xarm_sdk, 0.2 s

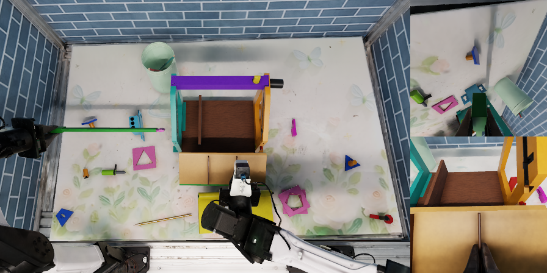R 243 -57 129, 84 -1 -54, -2 -100 0, 3. L 364 462 170, 48 -28 -83, 87 -1 50, 14. Camera 154 18 868, 26 2 -97, -1 -100 -2
right.set_servo_cartesian([243.2, -57.0, 128.6, -179.5, -57.1, -1.5])
right.set_gripper_position(28)
left.set_servo_cartesian([364.2, 462.0, 170.4, 149.0, 13.7, 81.0])
left.set_gripper_position(129)

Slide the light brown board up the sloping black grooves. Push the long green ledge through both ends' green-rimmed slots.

right.set_servo_cartesian([252.0, -52.9, 122.1, -180.2, -59.9, -1.4])
right.set_gripper_position(0)
left.set_gripper_position(0)
